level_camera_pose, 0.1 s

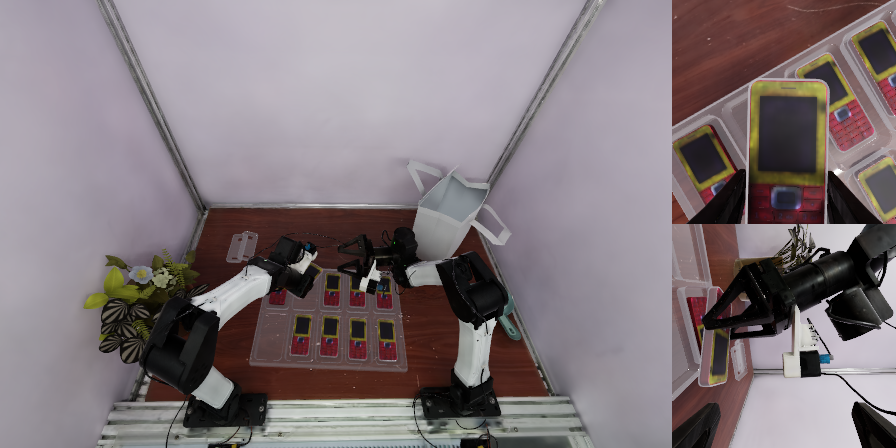R 40 722 476, -99 2 -11, -2 -100 2, 94. L -79 805 448, 30 87 38, 83 -5 -55, 55. Camera 903, 2 76 65, 100 -3 0
R510680369401502489498400502094 L480701362530587538583495445055

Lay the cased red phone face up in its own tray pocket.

L482702367520583552595495470015
